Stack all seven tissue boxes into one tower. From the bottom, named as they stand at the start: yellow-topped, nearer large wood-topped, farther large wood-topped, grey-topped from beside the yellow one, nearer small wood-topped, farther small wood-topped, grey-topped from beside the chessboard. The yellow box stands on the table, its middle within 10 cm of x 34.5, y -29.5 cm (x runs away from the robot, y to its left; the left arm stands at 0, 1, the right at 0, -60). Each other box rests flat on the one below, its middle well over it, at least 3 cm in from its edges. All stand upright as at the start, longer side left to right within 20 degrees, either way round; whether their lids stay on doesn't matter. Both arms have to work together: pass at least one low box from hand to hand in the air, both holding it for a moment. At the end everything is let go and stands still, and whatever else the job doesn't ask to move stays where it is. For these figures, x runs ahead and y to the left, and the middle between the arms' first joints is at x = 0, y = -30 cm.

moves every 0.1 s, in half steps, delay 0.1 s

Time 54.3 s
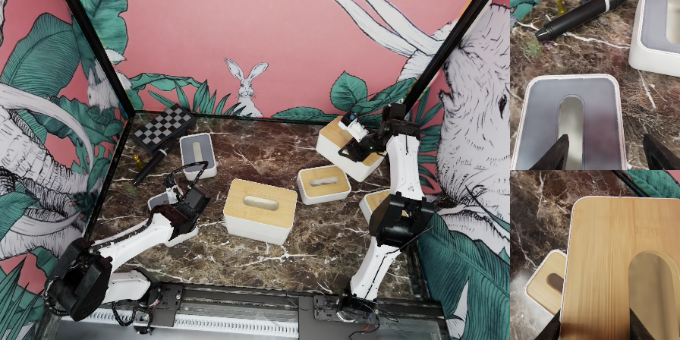C559 R578692388456581538569504572046 L441724351468571563589500545070

R423374445518480507490
R422378441517478505490
R420378441518478507490
R426390440518480507490
R430400442516482507490
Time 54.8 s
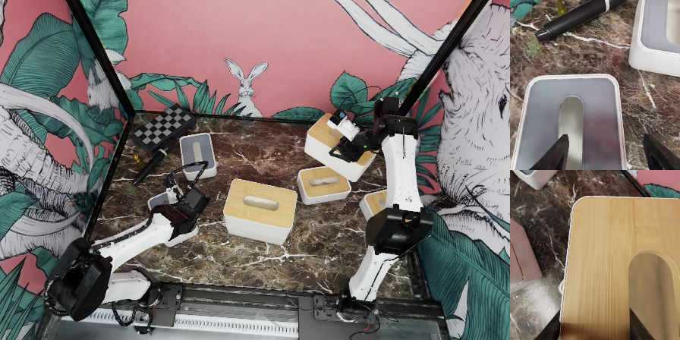C559 R566680380452581534561503579046 L441724351468571563589500545070

R428412442516482507490
R428418440516482507490
R428424440516484507490
R428432438514484508490
R430442438512486508490
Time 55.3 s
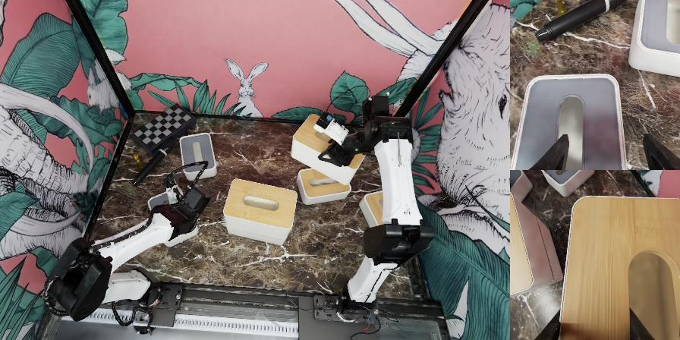C559 R553672369448580530552502586046 L441724351468571563589500545070

R430448440510486508490
R432454441510488508490
R433454445512488508490
R435456445514488508490
R436454451516490507490
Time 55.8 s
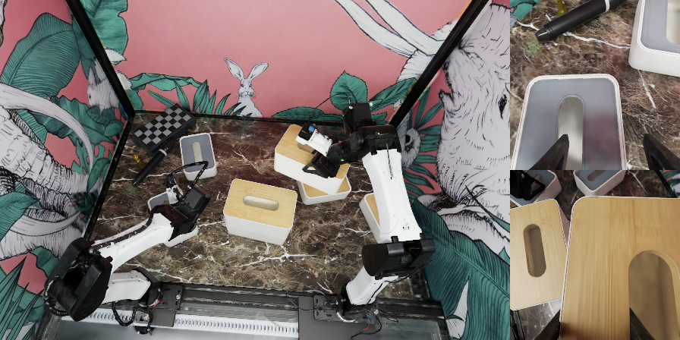C559 R540671357444580522543505590046 L441724351468571563589500545070

R437456455518490507490
R437458457518490507490
R437462457516490507490
R439464458516492509490
R437466459516492509490
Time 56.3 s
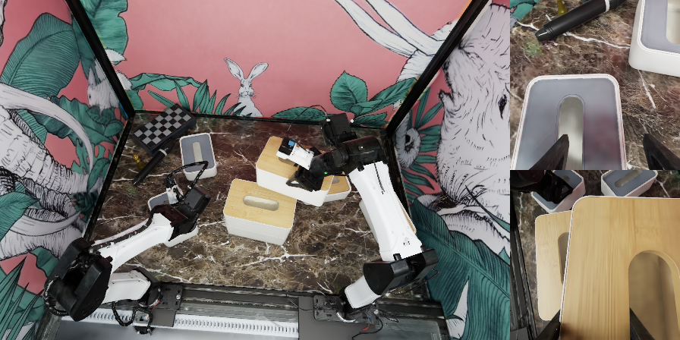C559 R527671346443580516534505594046 L441724351468571563589500545070

R438468461516492509490
R436468461516492509490
R441470466516494511490
R458466479516498511490
R463464486518498511490
